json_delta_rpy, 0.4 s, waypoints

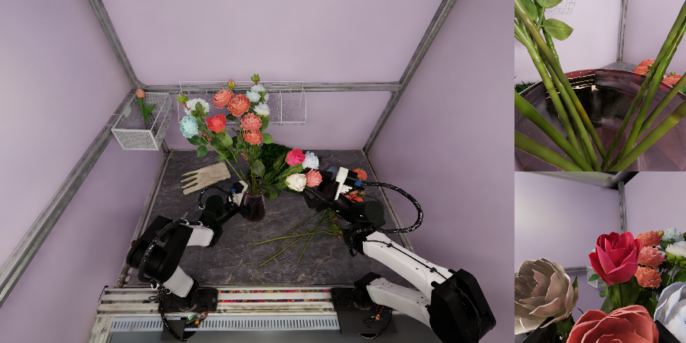R 254 -84 383, 42 80 42, 90 -43 -8, 69. L 346 76 171, 66 -75 -6, -75 -66 1, 66. Camera -120 59 880, 63 0 -78, -1 -100 0

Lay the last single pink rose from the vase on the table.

{"right": {"position": {"x": 9.6, "y": 1.5, "z": 2.7}, "rotation": {"roll": -0.4, "pitch": -0.9, "yaw": -2.9}, "grip": 0.68}, "left": {"grip": 0.67}}
